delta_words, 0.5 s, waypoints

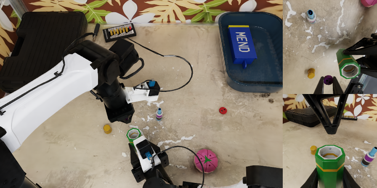R -33 623 170, -46 26 85, 88 -1 47, 39. L -64 571 231, 22 96 -17, 32 -23 -92, 15. Camera 703, -3 88 48, 100 4 0

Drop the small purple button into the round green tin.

R right 0 tipaway 0 close 11 L right 14 up 23 near 31 tipnear 1 tipright 3 close 5
